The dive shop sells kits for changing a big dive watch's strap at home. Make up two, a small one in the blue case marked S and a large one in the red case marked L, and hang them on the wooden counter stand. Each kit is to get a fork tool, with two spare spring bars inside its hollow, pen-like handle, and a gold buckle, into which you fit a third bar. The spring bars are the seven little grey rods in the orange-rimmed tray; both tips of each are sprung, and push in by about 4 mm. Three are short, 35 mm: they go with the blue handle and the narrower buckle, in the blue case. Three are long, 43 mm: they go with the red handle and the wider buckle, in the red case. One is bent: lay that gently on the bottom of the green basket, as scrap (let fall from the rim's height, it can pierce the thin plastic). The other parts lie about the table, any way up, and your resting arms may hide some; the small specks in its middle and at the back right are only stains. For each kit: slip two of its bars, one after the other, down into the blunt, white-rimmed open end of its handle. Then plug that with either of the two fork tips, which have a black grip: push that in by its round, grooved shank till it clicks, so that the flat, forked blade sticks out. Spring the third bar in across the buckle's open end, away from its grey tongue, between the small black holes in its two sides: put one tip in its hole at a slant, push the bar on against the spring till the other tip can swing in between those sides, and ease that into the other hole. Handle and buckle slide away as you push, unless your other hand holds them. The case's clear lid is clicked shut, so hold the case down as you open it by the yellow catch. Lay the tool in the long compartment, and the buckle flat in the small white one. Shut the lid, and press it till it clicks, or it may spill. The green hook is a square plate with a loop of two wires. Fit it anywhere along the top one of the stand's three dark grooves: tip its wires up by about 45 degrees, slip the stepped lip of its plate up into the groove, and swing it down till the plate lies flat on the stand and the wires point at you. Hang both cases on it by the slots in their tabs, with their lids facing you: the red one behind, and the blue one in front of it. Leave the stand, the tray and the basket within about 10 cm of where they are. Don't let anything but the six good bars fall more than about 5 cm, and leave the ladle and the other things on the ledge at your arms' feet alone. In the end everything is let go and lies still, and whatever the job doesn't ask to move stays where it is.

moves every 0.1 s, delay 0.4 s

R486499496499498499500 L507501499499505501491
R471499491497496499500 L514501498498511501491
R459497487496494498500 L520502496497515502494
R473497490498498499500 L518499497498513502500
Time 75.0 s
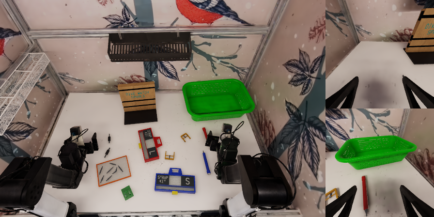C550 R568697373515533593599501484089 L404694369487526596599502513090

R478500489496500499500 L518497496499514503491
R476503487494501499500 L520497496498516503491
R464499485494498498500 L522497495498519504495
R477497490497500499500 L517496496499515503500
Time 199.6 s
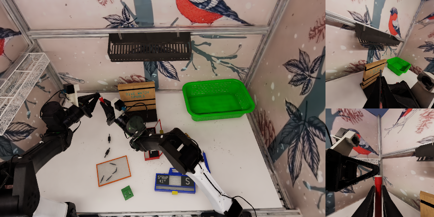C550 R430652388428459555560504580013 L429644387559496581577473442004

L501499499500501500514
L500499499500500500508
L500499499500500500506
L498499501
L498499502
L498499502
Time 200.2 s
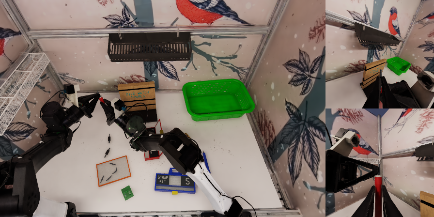C550 R430652388428459555560504580013 L430644387561496579576473441012

L498499502
L497499502
L491494489
L486489477
R512492505500502500490 L487490473497499503500
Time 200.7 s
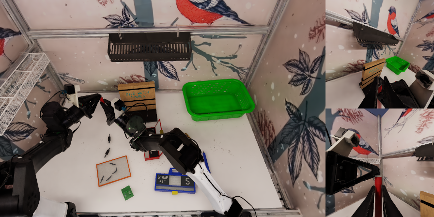C550 R430652388428459555560504580013 L430644387561496579576473440012

R524484511501504501490 L489489475495500506500
R533478514501506501490 L494494480493501509500
R542471518502507502490 L493509482487499511504
R546462519503508503490 L490515483483497513500
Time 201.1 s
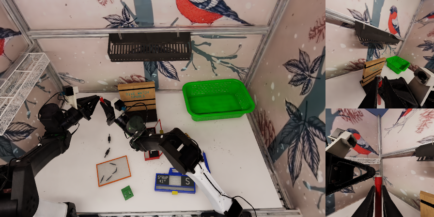C550 R430652388428459556560504580013 L427643382559498581577472443012

R534464511503506504490 L492511486487497511500
R515479503502502502490 L494514486486497512505
R500494497 L496519484483497514505
R495498494 L497524483480498515506
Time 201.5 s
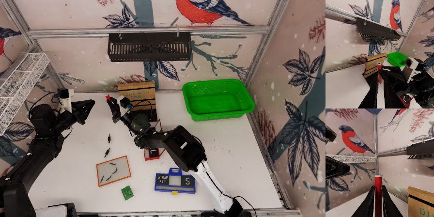C550 R440652395431461561565504576013 L425646377558512581580473447014

R495498493 L498526482479500515500
R495498494 L500529482478500515506
R496498494 L502532483477500515500
R496498494 L502533485476500515506
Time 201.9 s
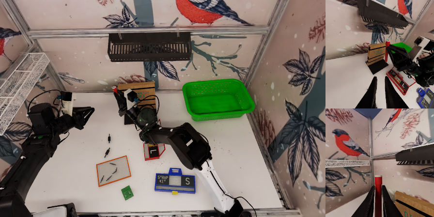C550 R445648398434459563568504574013 L423653373552533579585474454018

R496498494 L501533486476499515500
R497498495 L500531486477499516506
R499498497 L501529486478498516500
R501498499 L500529487478498516500
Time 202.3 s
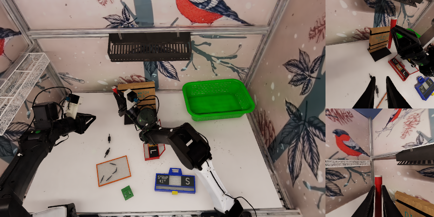C550 R444648398434459563567504574013 L424662368546556568588477459024

R501498500 L500530488478497516500
L499531488478497516500
L499531487478497516500
L498532487478496516500
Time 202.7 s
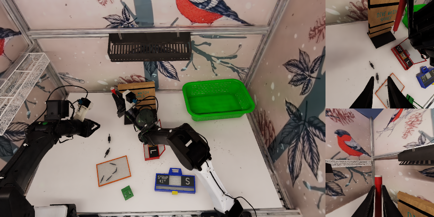C550 R443648396433459562567504575013 L425672365536577553591481464028

L498533487478495516500
L497535486478495516500
L497535486478494516500
L496523488484495512500
